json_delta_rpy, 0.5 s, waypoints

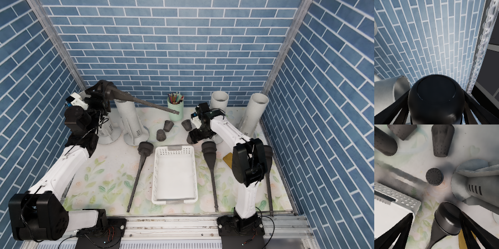R 408 -143 121, 26 15 -95, 47 -88 -1, 85. L 442 285 413, 98 -11 19, -21 -16 97, 86. Camera -128 -57 881, 64 -2 -77, -1 -100 1

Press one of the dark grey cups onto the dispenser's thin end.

{"right": {"position": {"x": 42.3, "y": 29.4, "z": -34.9}, "rotation": {"roll": 1.1, "pitch": -2.4, "yaw": -6.5}}, "left": {"position": {"x": 0.0, "y": 0.0, "z": 0.2}, "grip": 0.49}}
